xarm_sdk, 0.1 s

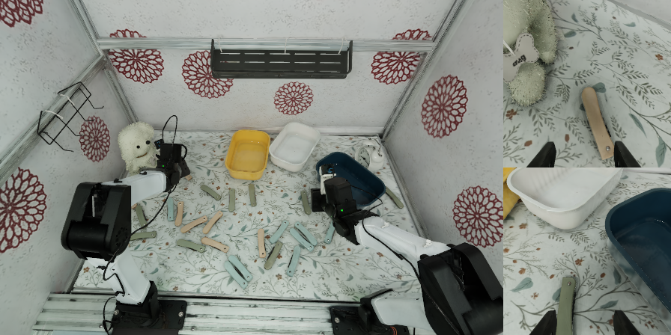R 362 -204 104, 81 9 -59, 11 -99 0, 47. L 465 321 87, 69 26 -67, 45 -88 12, 46. Camera -102 6 792, 63 3 -77, 3 -100 -1
right.set_servo_cartesian([361.8, -204.0, 103.9, 179.9, -54.1, 6.2])
right.set_gripper_position(419)
left.set_servo_cartesian([464.6, 320.9, 87.2, 170.1, -47.1, 34.3])
left.set_gripper_position(410)

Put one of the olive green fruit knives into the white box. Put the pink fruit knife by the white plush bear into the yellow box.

right.set_servo_cartesian([350.0, -187.7, 81.0, 179.0, -38.9, 5.5])
right.set_gripper_position(411)
left.set_servo_cartesian([466.4, 312.7, 70.0, 176.7, -35.8, 39.8])
left.set_gripper_position(408)
